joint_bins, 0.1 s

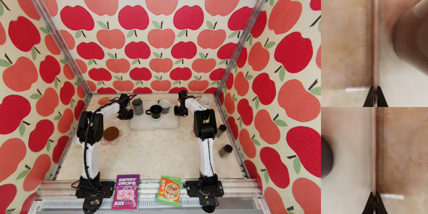R joints 9 133 106 -49 -9 11, 497 -198 17, 22 18 -96, 1 -98 -19, 6. L joints -13 126 96 -44 5 -16, 467 175 17, 24 -15 -96, 1 -99 16, 6. Camera -126 -50 868, 64 -1 -77, -1 -100 1

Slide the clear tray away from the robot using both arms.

128 131 134 125 128 128 0 128 130 132 127 128 129 0
